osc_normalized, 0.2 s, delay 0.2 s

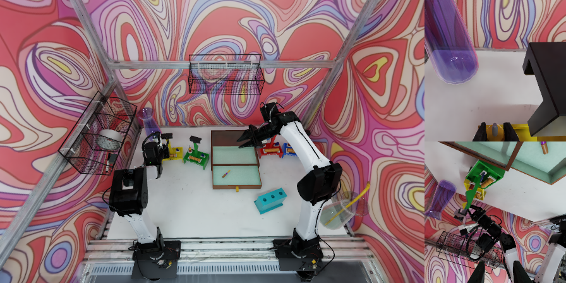R 383 -69 261, 5 76 -65, -93 -20 -31, 26. L 495 345 113, 92 7 -39, 7 -100 0, 13. Camera -122 58 885, 64 0 -77, -1 -100 -1

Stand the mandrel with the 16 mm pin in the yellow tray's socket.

[0.000, 0.000, 0.000, 0.000, 0.000, 0.000, 0.42, -0.013, 0.005, -0.034, 0.006, -0.067, 0.002, 0.84]
